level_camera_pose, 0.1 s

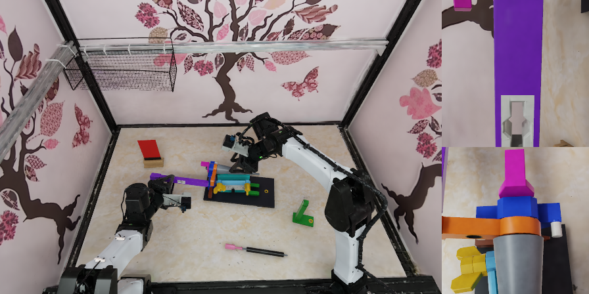R 43 719 513, -69 72 6, 13 4 99, 44. L -179 746 466, 35 30 89, -7 95 -29, 18. Camera 894, 0 77 64, 100 0 0
R511680378431572506513504599044 L455687366535530589493595471018

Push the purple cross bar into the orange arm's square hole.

L455683367535524591493597477000
